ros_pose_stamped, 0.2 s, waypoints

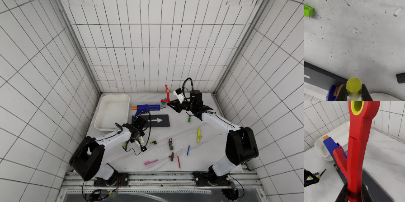R 408 -62 244, 42 83 -36, 81 -53 -27, 15. L 260 162 62, 34 -2 -94, -49 85 -19, 15. Camera -120 61 893, 65 0 -76, 0 -100 0
right_pose: {position: {x: 0.4077, y: -0.0621, z: 0.2438}, orientation: {x: -0.758, y: -0.322, z: -0.434, w: 0.365}}
right_gripper: {position: 0.0149}
left_pose: {position: {x: 0.2604, y: 0.1618, z: 0.0620}, orientation: {x: -0.270, y: 0.947, z: -0.056, w: 0.164}}
left_gripper: {position: 0.0149}

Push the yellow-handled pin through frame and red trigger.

right_pose: {position: {x: 0.4076, y: -0.0622, z: 0.2436}, orientation: {x: -0.758, y: -0.322, z: -0.434, w: 0.365}}
right_gripper: {position: 0.0000}
left_pose: {position: {x: 0.2648, y: 0.1460, z: 0.0713}, orientation: {x: -0.277, y: 0.931, z: -0.179, w: 0.154}}
left_gripper: {position: 0.0000}
